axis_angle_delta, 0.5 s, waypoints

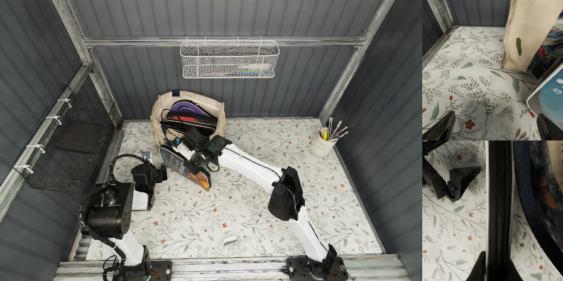R 359 142 149, 33 39 -86, 82 -58 5, 19. L 409 326 62, 89 12 -43, 11 -99 -5, 91. Camera -118 63 893, 63 -1 -78, -2 -100 -1

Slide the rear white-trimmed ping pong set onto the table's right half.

right position: -6.1 -7.8 2.6; rotation: -0.57 0.77 -0.29 1.3; gripper: 0.0
